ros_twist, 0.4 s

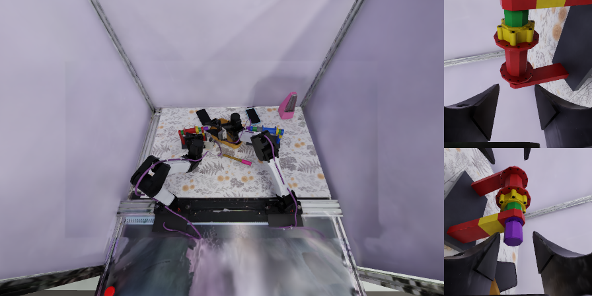R 464 125 128, -19 98 0, 36 7 93, 48. L 384 229 140, 94 18 -28, -27 -6 -96, 54. Camera -174 11 958, 51 2 -86, 1 -100 -2

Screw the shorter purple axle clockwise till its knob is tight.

right_twist: {linear: {x: 0.000, y: 0.001, z: -0.002}, angular: {x: 0.00, y: 0.00, z: -0.01}}
right_gripper: {position: 0.004}
left_twist: {linear: {x: 0.000, y: 0.000, z: 0.000}, angular: {x: 0.00, y: 0.00, z: 0.00}}
left_gripper: {position: 0.054}
